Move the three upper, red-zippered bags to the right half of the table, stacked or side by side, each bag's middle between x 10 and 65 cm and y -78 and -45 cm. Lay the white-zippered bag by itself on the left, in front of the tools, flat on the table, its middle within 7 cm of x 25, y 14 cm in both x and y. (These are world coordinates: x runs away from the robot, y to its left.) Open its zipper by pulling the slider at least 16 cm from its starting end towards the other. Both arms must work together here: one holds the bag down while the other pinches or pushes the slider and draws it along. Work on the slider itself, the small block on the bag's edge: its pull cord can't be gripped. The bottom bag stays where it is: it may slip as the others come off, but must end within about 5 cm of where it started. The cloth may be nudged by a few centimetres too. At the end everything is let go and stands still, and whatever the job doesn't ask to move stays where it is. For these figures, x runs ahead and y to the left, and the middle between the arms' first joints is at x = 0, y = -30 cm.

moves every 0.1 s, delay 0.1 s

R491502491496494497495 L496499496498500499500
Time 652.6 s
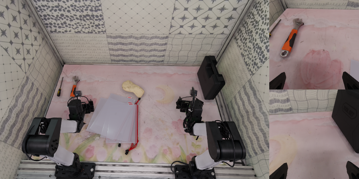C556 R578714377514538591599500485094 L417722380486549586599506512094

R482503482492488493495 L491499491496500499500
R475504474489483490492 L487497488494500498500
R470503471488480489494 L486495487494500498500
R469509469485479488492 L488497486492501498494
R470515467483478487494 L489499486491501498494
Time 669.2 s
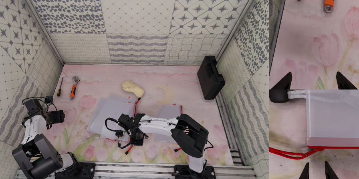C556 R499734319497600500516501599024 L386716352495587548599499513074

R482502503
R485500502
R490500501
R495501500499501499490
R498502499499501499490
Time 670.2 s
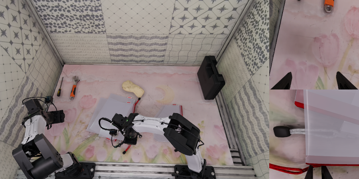C556 R491734321495600501516500599012 L386716352495587548599499513074

R503493498499500499504
R503484499
R503475499
R502477499
R503482499
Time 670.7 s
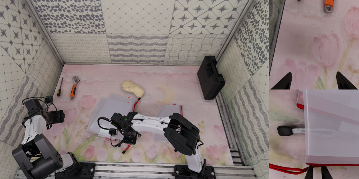C556 R490731321496600500516500599012 L386716352495587548599499513074

R505487498
R504488498
R502488499
R501488499
R501490500
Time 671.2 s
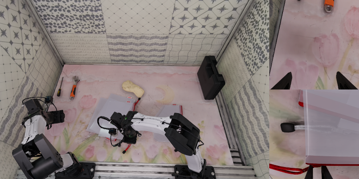C556 R491729321497600500516501599011 L386716352495587548599499513074

R500493500
hold
hold
hold
hold
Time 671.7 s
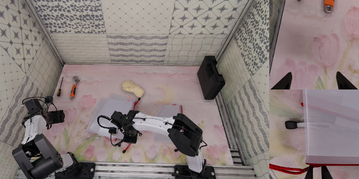C556 R491727321496600500516500599011 L386716352495587548599499513074

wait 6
R515502500
R530502500500499500500
R543502500
R533498502
R530497504501497502500
R532500502501496502500
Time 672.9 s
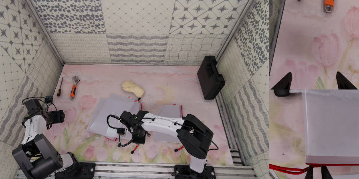C556 R503727320496600500517501599011 L386716352495587548599499513074

R543503500501496500500
R533501501501497500500
R531500501501496501500
R534502502501496501500
R545504500500496500500
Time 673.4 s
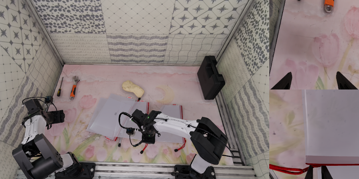C556 R518727320496600500515501599011 L386716352495587548599499513074

R534502500500496500500
R532502499500495501500
R535503498500494500500
R545504497499495499500
R534503497500495499500
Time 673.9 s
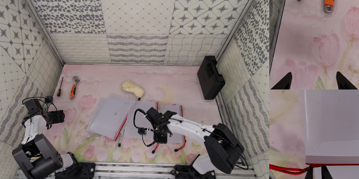C556 R533727320495600501514500599011 L386716352495587548599499513074

R534503496499495499500
R538505495498494499500
R548505494498495499500
R536504493498494499500
R534504491497493499500
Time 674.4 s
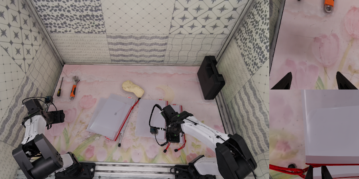C556 R548726321495600502515498599011 L386716352495587548599499513074

R536505492497492499500
R545506491496494499500
R533505490497493499500
R531506489497491499500
R534508489496491500500
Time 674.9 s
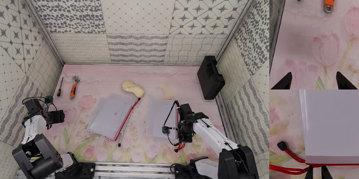C556 R561726321495600503511498599011 L386716352495587548599499513074

R543509490496493500500
R530508490496492500500
R515517489497491500500
R506526489496491501500
R504524490496494501500
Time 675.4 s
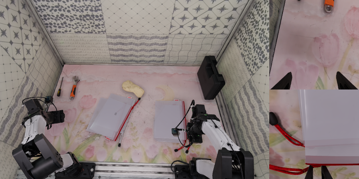C556 R573730319496600501508499600011 L386716352495587548599499513074

R503516495498497501514
R500507498500497501513
R501504496499498501508
R502503493
R503484492
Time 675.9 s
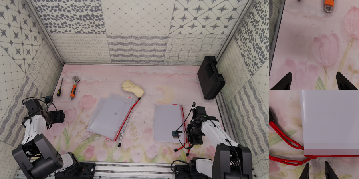C556 R574732320496600501505499600024 L386716352495587548599499513074

R502466492
R501468493
R500482490496500501500
R499500482492500501500
R499505483492500501500
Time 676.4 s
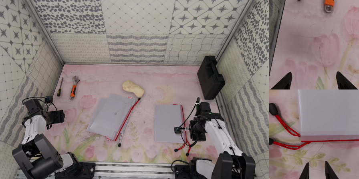C556 R575723321496600504505496600024 L386716352495587548599499513074

R499505487494500501500
R499504489495500501500
R499504490496500501500
R499504492496499501500
R499503495
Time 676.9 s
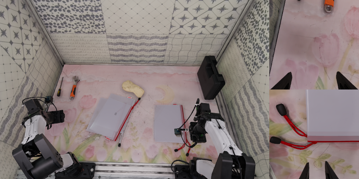C556 R575723318495600500505500600024 L386716352495587548599499513074

R500502498
hold
hold
hold
hold
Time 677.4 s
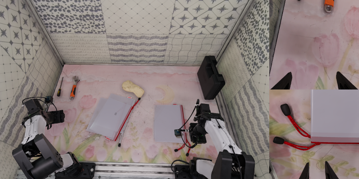C556 R575724318495600498504502600024 L386716352495587548599499513074

R486498508502503503500
R473497515502505507500
R462495523503507509500
R469494524504508508500
R468491529506510509500
R465490531506511510500
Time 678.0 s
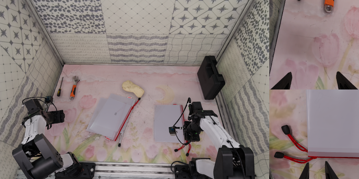C556 R565724321487599498508503600024 L386716352495587548599499513074

R458490534506511511500
R465490530506510510500
R464491530506510511500
R462491531506511511500
R455491535506510513500
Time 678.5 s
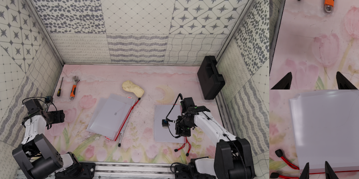C556 R553723329477597502516502599024 L386716352495587548599499513074

R463491531506509511500
R462492533507510511500
R459493534507510512500
R453494536507510513500
R461493533507509512500
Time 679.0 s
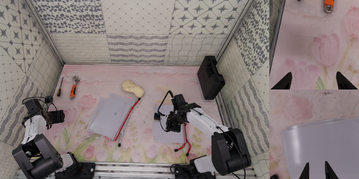C556 R540724337467594506524502597024 L386716352495587548599499513074

R460493534507509512500
R457493536507509512500
R451495538507508513500
R459494534507507511500
R459494535508508512500
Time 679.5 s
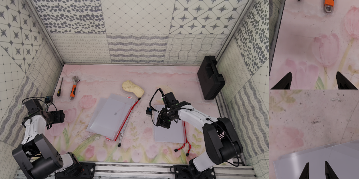C556 R528727345460591511532503595024 L386716352495587548599499513074

R457495536508508512500
R450497538508508514500
R457495534507507512500
R457494534508508513500
R458492535508508513500
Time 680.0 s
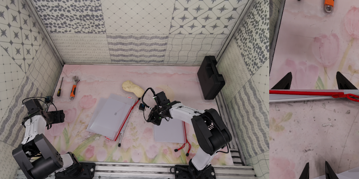C556 R517730352454587516539503592024 L386716352495587548599499513074

R457493534508507513500
R460493532508506512500
R466491528507505511500
R470491525507504509500
R473492522507503508500
